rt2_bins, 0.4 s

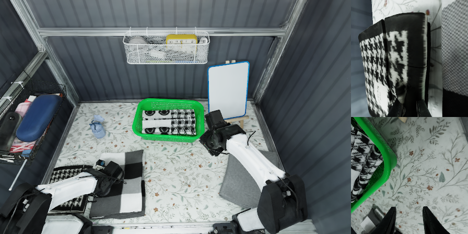R 322 -200 156, 40 12 -91, -67 -64 -38, 36. L 186 345 40, 28 67 -69, 1 -72 -70, 15. Camera -122 -53 895, 64 -1 -77, -2 -100 -1

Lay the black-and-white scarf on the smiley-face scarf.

0 106 101 124 116 148 155 153 128 128 128 128 128 128 255
